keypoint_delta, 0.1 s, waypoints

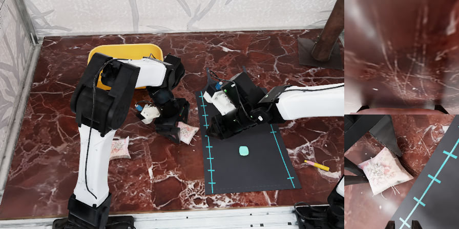R 116 825 574, -50 83 24, 77 30 57, 19. L 26 869 605, 35 93 -13, 35 0 94, 63. Camera 883, 0 79 61, 100 0 0

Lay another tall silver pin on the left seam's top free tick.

R495512481465458531461450551 L500500500494500480509501520
